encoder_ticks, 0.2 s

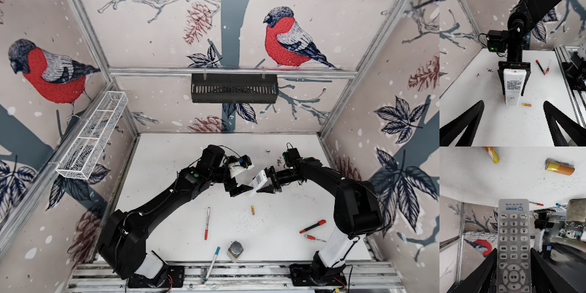R joints 10 104 70 -46 -67 93, 310 -94 147, -11 92 -38, -98 -16 -11, 49. L joints -36 86 68 -14 36 26, 289 -32 243, 20 -87 -45, -98 -19 -8, 91. Camera -99 85 884, 64 -2 -76, -1 -100 2
2157,3229,2843,1523,1285,3108,49,1641,3025,2819,1894,2459,2339,91

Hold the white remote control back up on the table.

2153,3210,2835,1492,1239,3100,6,1638,3007,2831,1882,2478,2346,91
